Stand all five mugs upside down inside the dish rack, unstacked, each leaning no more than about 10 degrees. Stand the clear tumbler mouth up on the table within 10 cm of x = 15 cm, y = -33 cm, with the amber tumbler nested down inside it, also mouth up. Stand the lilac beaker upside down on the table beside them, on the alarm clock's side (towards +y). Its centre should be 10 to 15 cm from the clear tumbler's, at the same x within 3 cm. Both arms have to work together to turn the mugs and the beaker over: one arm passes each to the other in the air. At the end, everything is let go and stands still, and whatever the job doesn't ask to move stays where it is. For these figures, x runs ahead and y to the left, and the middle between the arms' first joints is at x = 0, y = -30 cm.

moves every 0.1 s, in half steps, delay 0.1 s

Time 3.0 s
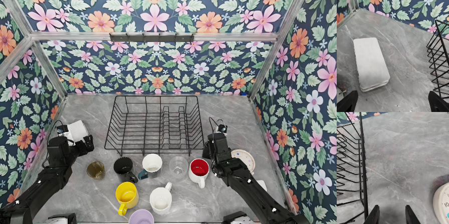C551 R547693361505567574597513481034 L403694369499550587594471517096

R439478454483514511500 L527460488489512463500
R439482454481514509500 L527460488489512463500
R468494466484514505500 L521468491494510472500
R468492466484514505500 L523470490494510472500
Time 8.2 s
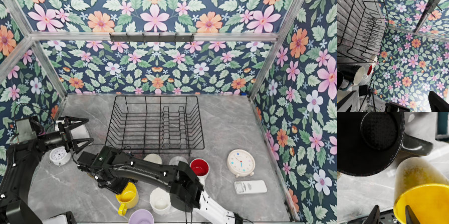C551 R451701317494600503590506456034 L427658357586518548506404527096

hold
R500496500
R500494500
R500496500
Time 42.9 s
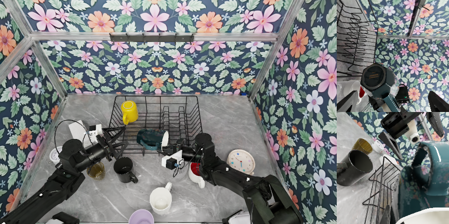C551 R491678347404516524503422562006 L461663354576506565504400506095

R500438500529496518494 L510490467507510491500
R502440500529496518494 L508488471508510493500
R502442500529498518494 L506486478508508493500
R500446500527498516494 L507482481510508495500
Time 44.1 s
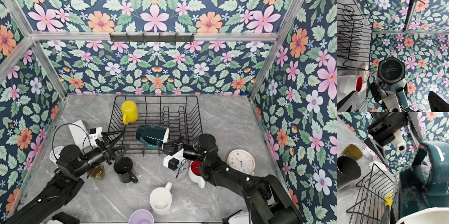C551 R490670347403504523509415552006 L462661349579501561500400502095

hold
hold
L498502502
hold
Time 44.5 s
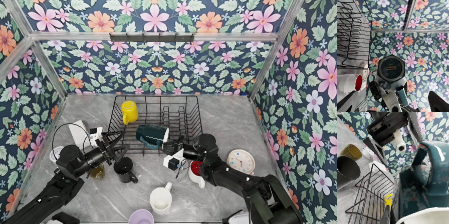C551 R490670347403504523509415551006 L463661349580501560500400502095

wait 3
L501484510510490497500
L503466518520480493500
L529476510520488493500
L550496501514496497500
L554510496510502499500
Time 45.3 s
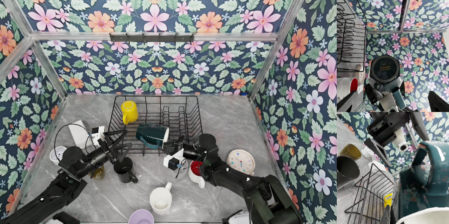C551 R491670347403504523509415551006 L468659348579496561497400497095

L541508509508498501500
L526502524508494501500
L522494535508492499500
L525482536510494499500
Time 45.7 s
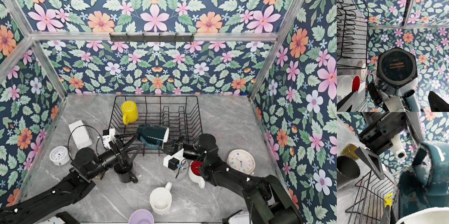C551 R491670347403504523509415552006 L474665350580499559499400500095

L518466527512494497500
L516458525514496495500
L516464523512496497500
L518472525510496497500
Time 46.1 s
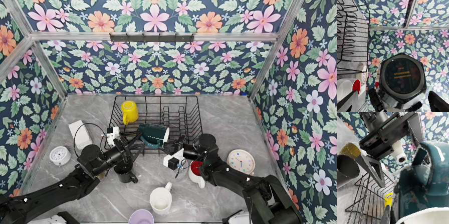C551 R491670348403504524509415551006 L477665353580498560499400499095

L515476521510496499500
L513474519510496499500
L513474519510496499500
L515476519508498499500
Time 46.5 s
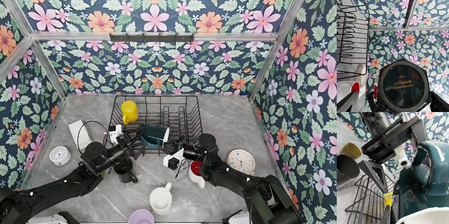C551 R491670348403504524509415552006 L479665355580499560499400499095

L515480519508498499500
L511480515508498499500
L509480511508498499500
L507480508508498499460
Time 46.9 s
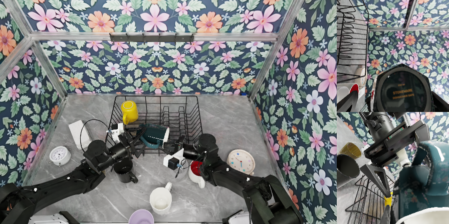C551 R491670348403505524509415552006 L481665356580499560499400499095

L507480508508498499460
R500494500 L505492508504498502460
R500494500 L504492506502498502460
R500494500 L504492506502498502460
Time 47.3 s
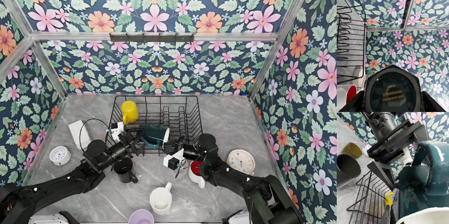C551 R491671348403505524509415552006 L481663357580497560498400497076

R498494500 L504494506
L502496506
L500500504
R496500496
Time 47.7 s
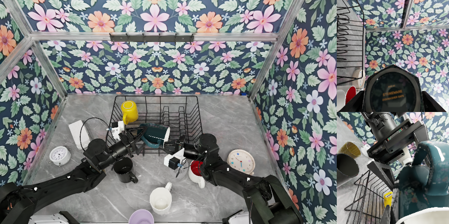C551 R491670348403504525510415551006 L481662357580496560499400495076

R496502496
R496502496
R496502496
R496502496
R496502496500498500528
R498502496500498500528
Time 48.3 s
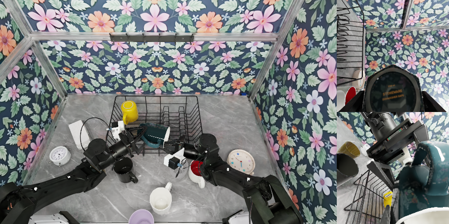C551 R491670348403503525510414550013 L481663357580497561499400496076

R498504498498498498520
R504516506492502497500 L498478496508500495490
R504516506492500497500 L498478496508500495490
R504514506494500496500 L498478496508500495490
R514518495492496495500 L496482494506504498490
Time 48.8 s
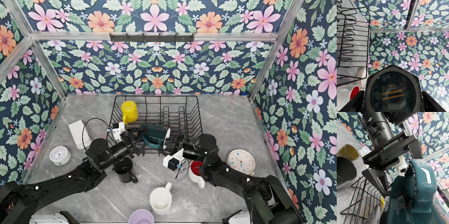C551 R490668347403502523510413549033 L481665358579500561501400499076

R523520486490492495500 L491486493504508498490
R549522483484498495500 L476490500502508506490
R573524485480506495500 L460492507503506512490
R564526492482510495500 L462492507503504510490
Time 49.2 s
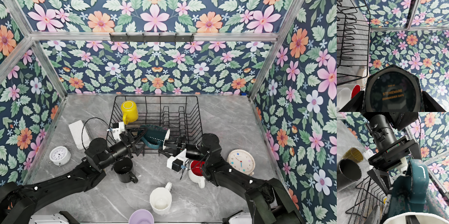C551 R496668345402503521508414550033 L479665358580503560504400499076

R556536500472518496500 L473494518505504520490
R552556504456526495500 L482486529510504529490
R553570506444536496500 L489476551517504539490
R551568509440544496500 L496476564519504545490
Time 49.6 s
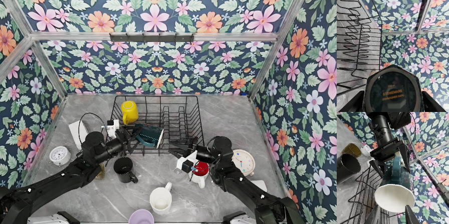C551 R504667344405504530513416552033 L474667364577514562519402500076

R543572509438546496500 L507490568517506549490
R543578511434550496500 L507510568512506553490
R541584511432552497500 L505516568510504555490
R541588509432552497500 L499512572512502557490
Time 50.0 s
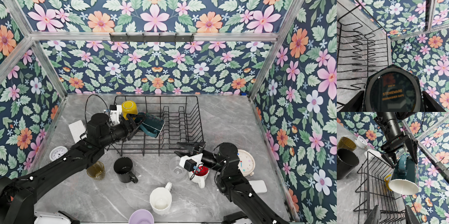C551 R510668344412509546525426563033 L476666375573529562543410492076

R545590509432552497500 L497506572514502557490
R547590507432554497500 L497504574514502555490
R548588505434554496500 L495504575514502555490
R548584503436554496500 L497508572512502557490
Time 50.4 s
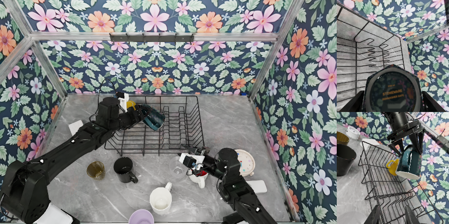C551 R514672343422520560539441571033 L477667388562545564566426487076

R550576505438554496500 L497508570510502557490
R550566505442554498500 L497508568510502557490
R550554503446554498500 L498508566510502557490
R550552499446554498500 L500510564508502558490
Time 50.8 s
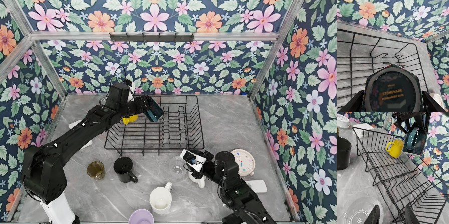C551 R518677342436534569554457572033 L476668402547557567584449484076

R550552497446554498500 L500510562508502558490
R552552496448554498500 L498512560506502558490
R552552494450554497500 L500504564512500553490
R550554493450552497500 L503496570515498549490
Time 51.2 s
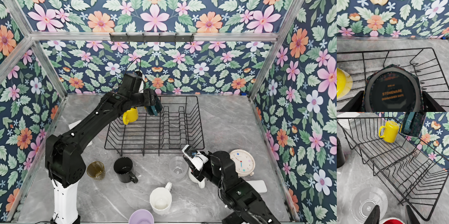C551 R522679341450548572569472567033 L479668414532564570595474480076

R542548493460542497500 L501494550514498535490
R541544491462542497500 L500506536514498529490
R543544489460542495500 L502518526512498525490
R543540489456546495500 L503532518507498522490
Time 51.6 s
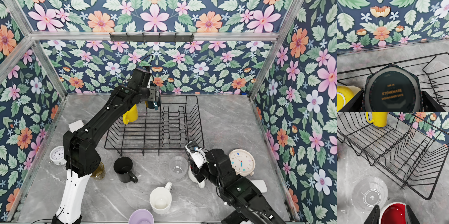C551 R526682340461560570580483558033 L480670421522564574597492478076

R545540487454548495500 L505542510503498518490
R545544485454548495500 L502528504501498510490
R547544481452548495500 L498514504502498506490
R549544479452548495500 L497504508
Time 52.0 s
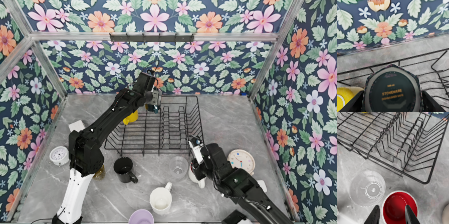C551 R529684340473572563589494544033 L481675421518565573597499477076

R551540479451550493500 L497502508
R553542476451550493500 L497502508
R553540476453550491500 L498502506
R552540474453550491500 L498502506
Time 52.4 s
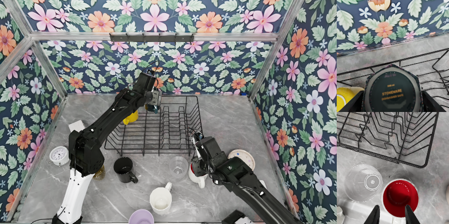C551 R532686339484584551596503526033 L480675421517565574597500477076

R550538473451548491500 L498504506
R552538470449548491500 L500502504
R550536469449546493500
R548536465447546494500
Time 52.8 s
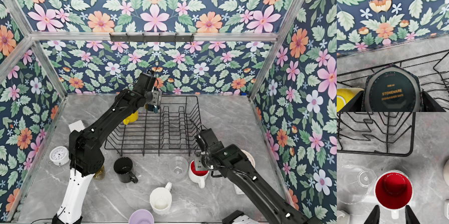C551 R537689340493593537600505504033 L480675422517564575598501478076

R545536461447544494500
R542536465450544495500
R540536467450544495500
R534540470456538495500
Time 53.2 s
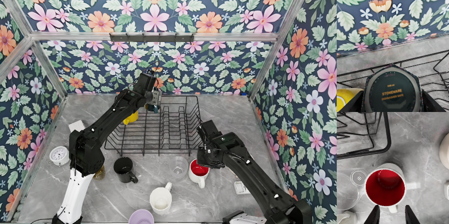C551 R541691340498598520598506483033 L480675422516564575598501478076

R528540472462532495500
R524540468466524494500
R522532470472520494500
R522528468473514492500
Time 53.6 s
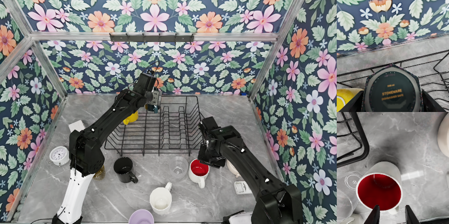C551 R542695341498599510595505471033 L480675422516564575598501478076

R522528468475512492500
R522530468475512490500
R522532466475512490500
R522530466475510490500
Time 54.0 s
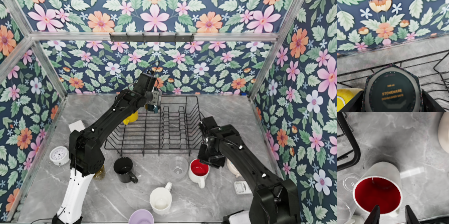C551 R543697341498600507594504467033 L480675422516564575598501478076

R522526466477508490500
R522522466479506491500
R522520466481506491500
R520518467481506491500
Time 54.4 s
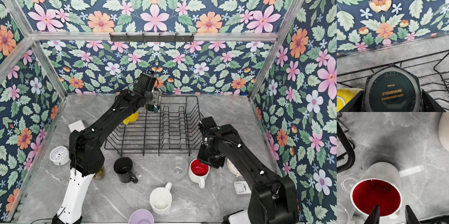C551 R543698341499600506594503466033 L480675422516564575598501478076

R520520467481504491500
R518518469481504491500
R516516471485502491500
R513508479489502493500
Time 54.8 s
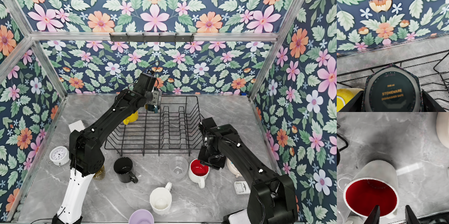C551 R544700338501600500593499464033 L480675422516564575598500478076

R509504489496500496500
R506500496
hold
hold
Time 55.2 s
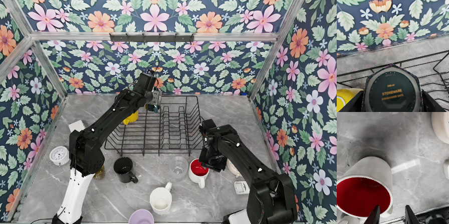C551 R545700336502600497593497464033 L481675422517564575598500478076

hold
hold
R497504512504500502500 L503496508508500495490
R493510520508500503500 L507488514515500491490
R493524520510500503500 L503520508511500491490
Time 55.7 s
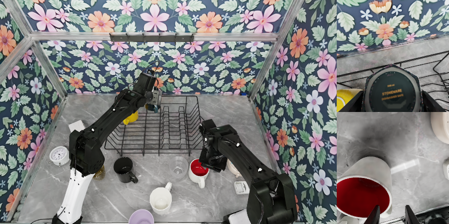C551 R545701337502600498593497464033 L481676423517563576598500478076

R493538520508500501500 L496544496506500496490
R493532519506500502500 L491522491506500496490
R493530517 L495500490510500493490
R495530512504500502500 L500476498515500491490
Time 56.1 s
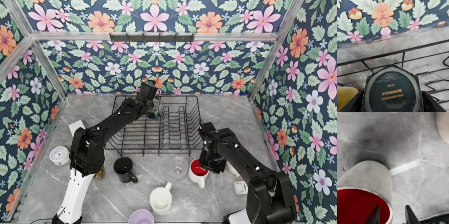C551 R545706337502600499593498464033 L480693422515567572598501478076

R497528508 L500468498515500491490
R497522508500500500500 L498472496514500493490
R495516508 L496472494512500493490
R496516506 L493472492510500495490
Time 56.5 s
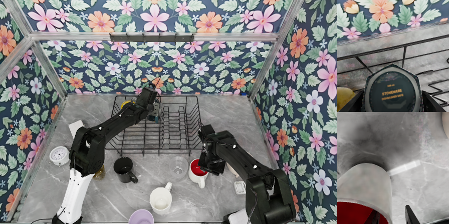C551 R545709337503600498593497464033 L481697422516566574598501478076

R498514502 L493472492508500495490
R498510504 L493474490506500498490
R496506506502500502500 L491478489
R495502510 L491484487
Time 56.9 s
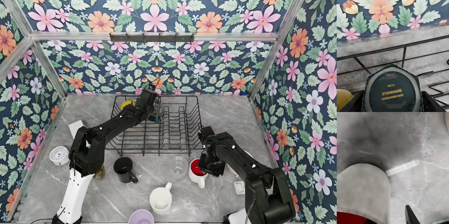C551 R546711336503600497593496464033 L481697422517564575598500478076

R495502508 L489490485500500500490
R495502508 L489494483
R495502508 L489494483
R496502506 L489496481
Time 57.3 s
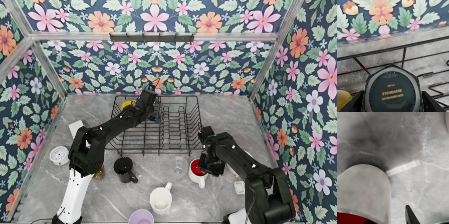C551 R546711336503600498593497464033 L481697423517563576598499478076

R496502504500500500466 L489496481496502502518
R498502502500500500466 L489496481496502502518
R498500500498500500487 L489496481496502504516
R500500500498500500493 L488502477494502504500
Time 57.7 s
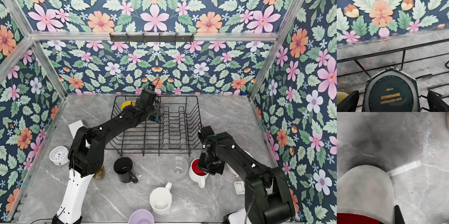C551 R545711337502600498593497464008 L481695423518561577598498478093

R500500500498500500493 L489512479492502507500
R500500500498500500493 L491522483490500507500
L493526488490502507500
L493526490492500505500
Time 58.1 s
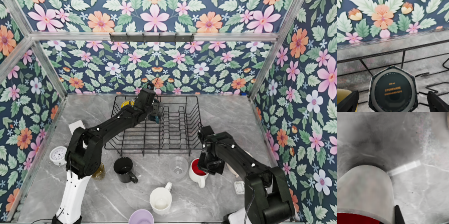C551 R545711337503600498593497464008 L480694421518562577598499478093

L495522492494500504500
L498514494
L500504498
hold
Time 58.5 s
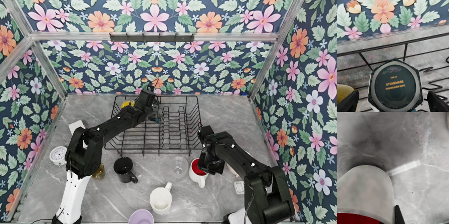C551 R545711337503600498593497464008 L479696420517564575598500478093

hold
hold
R503490486494500498493 L498496494496500500500
R506480472488500497493 L497492484492502501500
R508450467486500497493 L502464470491504489500
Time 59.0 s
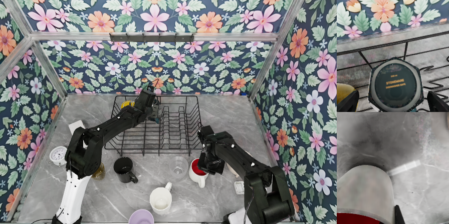C551 R546711336503600496593496464008 L479697419516566574598500478093

R508422467488500497493 L509430461492506476500
R497392484494498504493 L513406451493508460500
R487378493501496514493 L512400445492508448500
R484378495506498526493 L506430437486508447500
